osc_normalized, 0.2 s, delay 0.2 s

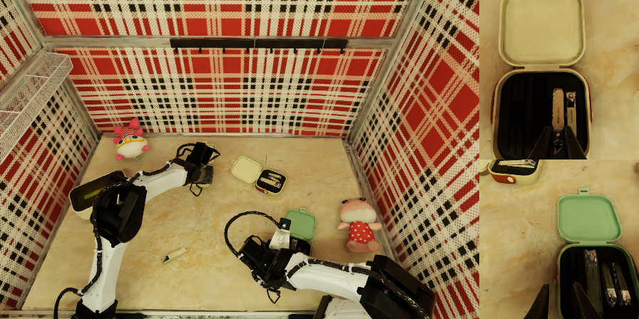R 219 -192 58, 69 -25 -68, -33 -95 1, 22. L 508 80 41, 57 -4 -82, -7 -100 -1, 11. Camera -121 -60 883, 64 0 -76, 0 -100 1

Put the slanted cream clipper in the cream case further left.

[0.000, 0.000, 0.000, 0.000, 0.000, 0.000, 0.51, -0.004, 0.001, -0.017, 0.000, 0.000, 0.000, 1.00]
